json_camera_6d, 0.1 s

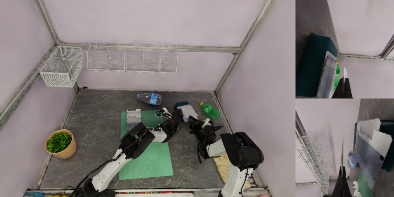R 274 121 941, -25 -67 70, -4 73 68, 1. L 211 81 978, 42 -58 70, 11 -74 -67, 1. Camera 881, 6 -66 -75
{"right": {"position": [0.274, 0.121, 0.941], "rotation": [0.968, -0.142, 0.207, -0.039, 0.731, 0.682], "gripper": 0.001}, "left": {"position": [0.211, 0.081, 0.978], "rotation": [-0.901, -0.355, 0.249, 0.105, -0.737, -0.668], "gripper": 0.001}}

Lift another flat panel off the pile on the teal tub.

{"right": {"position": [0.274, 0.119, 0.940], "rotation": [0.968, -0.144, 0.206, -0.039, 0.724, 0.688], "gripper": 0.000}, "left": {"position": [0.211, 0.080, 0.978], "rotation": [-0.900, -0.362, 0.243, 0.115, -0.734, -0.669], "gripper": 0.040}}
